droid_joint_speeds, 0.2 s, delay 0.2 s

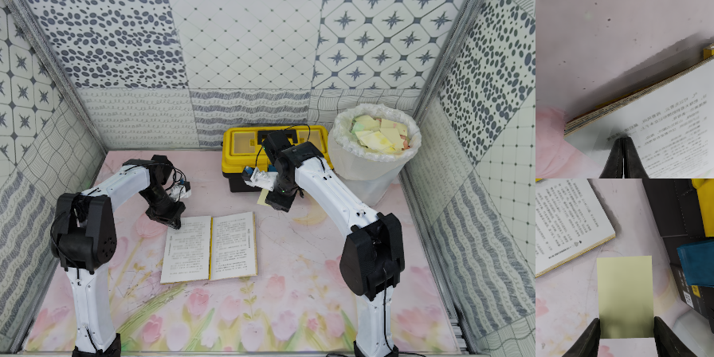R joints 27 113 109 -69 2 -42, 400 -99 166, 27 11 -96, 90 -37 21, 49. L joints -8 124 96 -65 12 14, 394 219 32, -10 -20 -97, -35 -91 22, 0. Camera -111 -64 884, 63 0 -78, 0 -100 0

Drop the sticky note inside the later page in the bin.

[-0.22, -0.14, 0.18, -0.04, 0.02, 0.12, 0.56, 0.00, 0.00, 0.00, 0.00, 0.00, 0.00, 1.00]
